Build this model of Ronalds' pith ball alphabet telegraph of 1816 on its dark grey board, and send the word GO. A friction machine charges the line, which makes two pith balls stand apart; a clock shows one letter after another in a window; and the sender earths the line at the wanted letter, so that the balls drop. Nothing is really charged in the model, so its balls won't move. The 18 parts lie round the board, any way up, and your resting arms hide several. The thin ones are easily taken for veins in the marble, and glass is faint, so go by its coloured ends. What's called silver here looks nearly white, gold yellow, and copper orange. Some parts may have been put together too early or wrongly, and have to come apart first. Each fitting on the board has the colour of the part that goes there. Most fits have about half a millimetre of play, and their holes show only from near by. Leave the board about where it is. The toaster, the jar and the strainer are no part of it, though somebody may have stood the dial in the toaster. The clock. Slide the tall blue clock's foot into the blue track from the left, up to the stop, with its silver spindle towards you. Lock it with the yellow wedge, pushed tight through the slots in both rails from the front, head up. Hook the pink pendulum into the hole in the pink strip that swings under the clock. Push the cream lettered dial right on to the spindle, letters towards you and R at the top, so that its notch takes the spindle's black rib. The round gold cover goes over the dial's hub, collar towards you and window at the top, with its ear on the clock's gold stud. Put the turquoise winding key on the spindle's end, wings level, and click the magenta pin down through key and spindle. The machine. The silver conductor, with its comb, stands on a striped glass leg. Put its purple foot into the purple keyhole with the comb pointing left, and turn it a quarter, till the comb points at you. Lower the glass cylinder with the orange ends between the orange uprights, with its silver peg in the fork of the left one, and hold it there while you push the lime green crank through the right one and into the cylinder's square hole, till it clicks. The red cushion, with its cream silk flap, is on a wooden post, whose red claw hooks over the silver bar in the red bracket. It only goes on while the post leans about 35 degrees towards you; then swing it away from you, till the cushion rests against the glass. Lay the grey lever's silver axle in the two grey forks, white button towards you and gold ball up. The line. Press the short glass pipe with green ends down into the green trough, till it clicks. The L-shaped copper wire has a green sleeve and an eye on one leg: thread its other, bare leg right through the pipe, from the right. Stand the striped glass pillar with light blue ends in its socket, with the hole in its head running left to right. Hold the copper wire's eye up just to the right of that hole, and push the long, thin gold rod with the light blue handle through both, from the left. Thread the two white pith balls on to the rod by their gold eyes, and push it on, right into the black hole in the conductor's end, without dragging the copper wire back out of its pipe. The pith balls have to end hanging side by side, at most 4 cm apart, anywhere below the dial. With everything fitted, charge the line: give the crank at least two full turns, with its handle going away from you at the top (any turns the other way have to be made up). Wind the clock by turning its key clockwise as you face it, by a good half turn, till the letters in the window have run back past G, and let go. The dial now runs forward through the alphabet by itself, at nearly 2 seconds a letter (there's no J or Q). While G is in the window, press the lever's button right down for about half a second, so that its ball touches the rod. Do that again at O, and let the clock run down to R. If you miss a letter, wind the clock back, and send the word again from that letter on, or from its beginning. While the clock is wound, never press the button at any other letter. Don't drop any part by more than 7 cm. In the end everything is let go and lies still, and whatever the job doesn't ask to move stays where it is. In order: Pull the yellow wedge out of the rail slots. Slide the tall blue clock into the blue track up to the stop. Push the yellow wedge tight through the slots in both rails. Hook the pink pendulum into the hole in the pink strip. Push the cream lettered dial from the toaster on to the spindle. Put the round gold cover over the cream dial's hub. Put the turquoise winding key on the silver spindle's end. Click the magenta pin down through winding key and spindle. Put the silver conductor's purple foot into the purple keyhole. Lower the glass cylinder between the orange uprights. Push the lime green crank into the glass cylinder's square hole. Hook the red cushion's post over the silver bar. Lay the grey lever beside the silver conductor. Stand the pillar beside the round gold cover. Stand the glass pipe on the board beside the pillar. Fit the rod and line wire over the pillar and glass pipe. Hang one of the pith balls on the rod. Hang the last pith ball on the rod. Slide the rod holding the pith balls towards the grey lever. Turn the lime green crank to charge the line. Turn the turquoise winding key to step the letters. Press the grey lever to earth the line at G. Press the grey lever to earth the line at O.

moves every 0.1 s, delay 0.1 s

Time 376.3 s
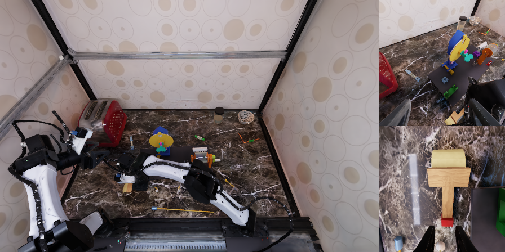C551 R443707322478597500500500600025 L412649340555550567581489442072

R552439519509512525500 L499533493469468485495
R557453518508512523500 L498533494469467485493
R560465515507511521500 L498534494469467485495
R562471513507510520500 L498534493469466485493
R563472512507509520500 L498533492469466486495
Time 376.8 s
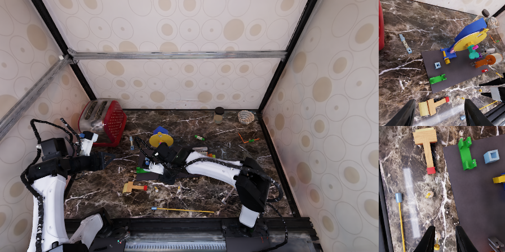C551 R472691327458590511517495599025 L415660336544566561589459480061

R563472511508508520500 L498532492469466487494
R563473509508507520500 L499532492470467487500
R563476507507505519500 L500533490469467487494
R563478504507504518500 L501535489469467487500
R562479502507502518500 L502536488468468486494
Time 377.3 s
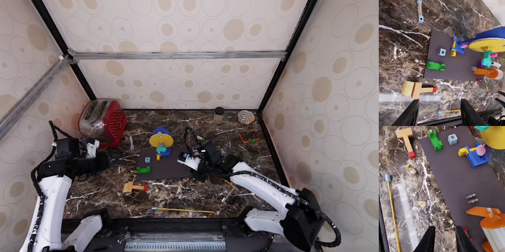C551 R503683332443578526535494594025 L417669334537579550580446526051

R562482498507501518500 L503536487468468487500
R562483496506500517500 L504535487468468487494
R560484494506499517500 L506535486468469487495
R559482495506500518500 L506536486468469487495
R557480496507501519500 L508536486468469487500
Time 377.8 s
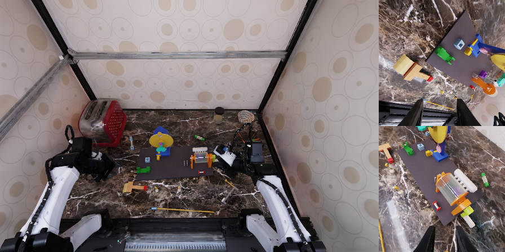C551 R535677339436562545553494585025 L420681331538587531554452569042

R548477500508503517500 L510537487469470487500
R539478503508504515500 L513538489470470486500
R516484498506500511500 L516541491471470486500
R501484496506497507500 L519542492472471486500
R492487494504496505500 L520541490474476488500
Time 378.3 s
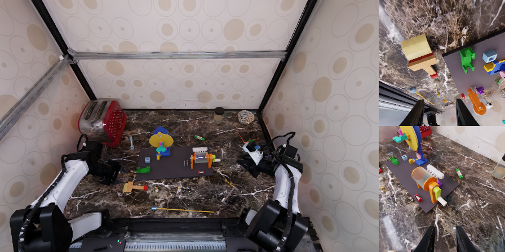C551 R557674342434550556564499577025 L424695328545589511520478596040

R492490496502497504500 L520539488477481491500
R493491497501498504500 L514526491485487494500
R494492497501499504500 L508514493491492496500
R496493497500499503500 L503505496495495498500
R497495498 L502504494496497499500
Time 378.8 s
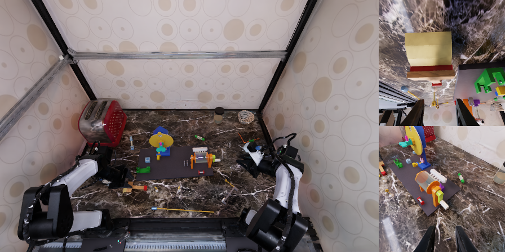C551 R556672341431547555562499578025 L429706326551586502502496600040

R498497499 L502504492495498499500
L502504491495498499500
L501504491495498499500
L501503492496499499500
L501501494
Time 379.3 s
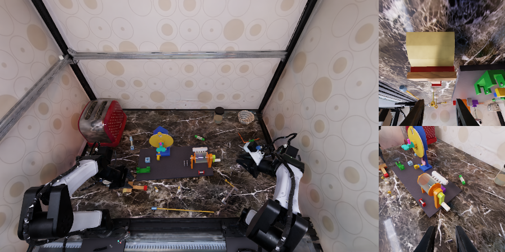C551 R555671341430546555562500579025 L429707326552586502499498600040

L501500496
L500500497
L500500498
hold
hold
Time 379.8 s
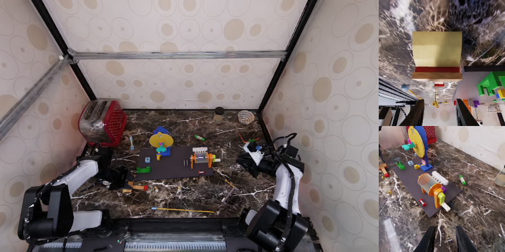C551 R555671341430546555561500579025 L430707325552585501499500600040

hold
hold
L503507500
L507514499
L510518501
L510517505
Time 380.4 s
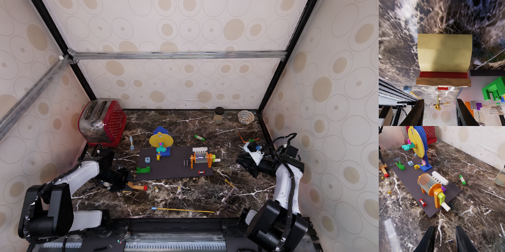C551 R555671341430546555561500579025 L431710322552585498500503600040

L508513510504498500500
L505508511505497500500
L504506511505498500500
L504506510504498500500
L505507509504499500500
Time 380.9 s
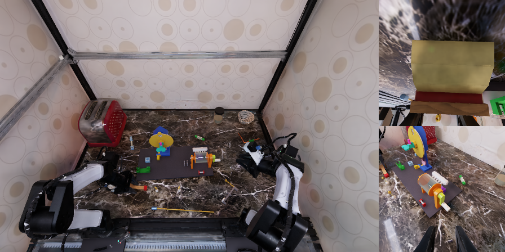C551 R555671341430546555561500579025 L433715322552585498499502600040

L505508507503499500500
L505507508503499500500
L504505508503499500500
L503503508503499500500
L501501506503499500500
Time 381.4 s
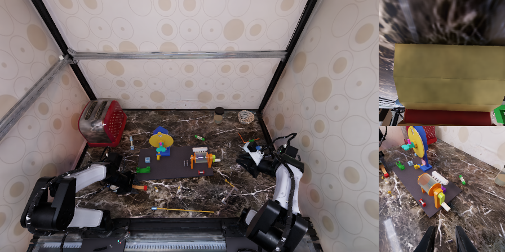C551 R555671341430546555561500579025 L435717323552585499499502600040

L500501506
L500501505
L500501505
L499500504
L499500503
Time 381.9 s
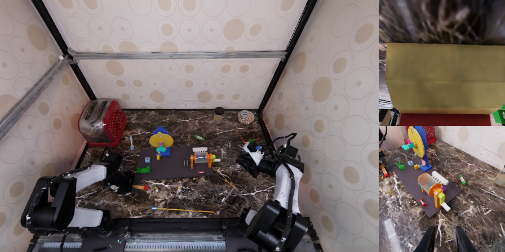C551 R555671341430546555561500579025 L436717324552585500499501600040

hold
hold
L499500500500500500466
L499500500500500500466
L500500500500500501484
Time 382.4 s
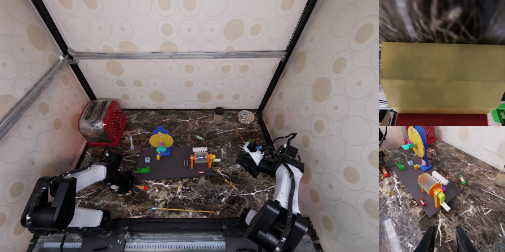C551 R555671341430546555561500579025 L436717324552585501499500600019

L500500500500500500492
L500500500500500500492
L499500500500500500492
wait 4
L500492497499500501490
L499484494497500501490
L498474497500500504490
L499467504503501507490
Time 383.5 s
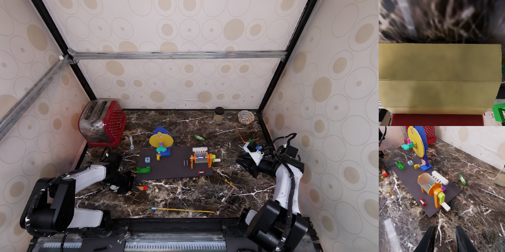C551 R555671341430546555561500579025 L435716323552586500499501600015

L507461517512503514490
L514458525517505519490
L524458532523507523490
L529459538527507526490
L534464538530508527490
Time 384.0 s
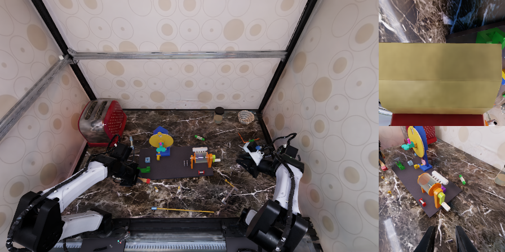C551 R555671341430546555561500579025 L443701329537592511515483597015

L536468538532508527490
L537474534533507527490
L539475533534508526490
L542476529536508525490
L544476527537509523490
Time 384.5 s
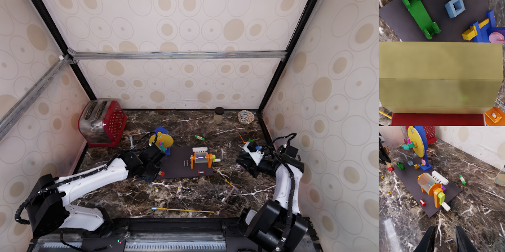C551 R555671341430546555561500579025 L463693336511592537546463580015

L546478521537510523490
L548479518537510522490
L550481513537512523490
L551483509537512523490
L552486505537513523490
